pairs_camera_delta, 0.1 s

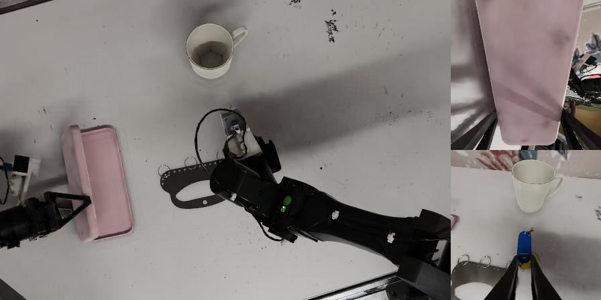R 19 -22 1133, -27 -61 75, 93 -37 3, 20. L -265 101 1130, 84 -24 48, 43 -24 -87, 90. Camera 1197, 0 -15 -99

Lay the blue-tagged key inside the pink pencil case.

R: position x=-22 y=-2 z=-17 rotation rx=-0.5 ry=-3.4 rz=-14.7 grip=-3 | L: position x=+0 y=+0 z=+0 rotation rx=+0.0 ry=+0.1 rz=+0.0 grip=-11
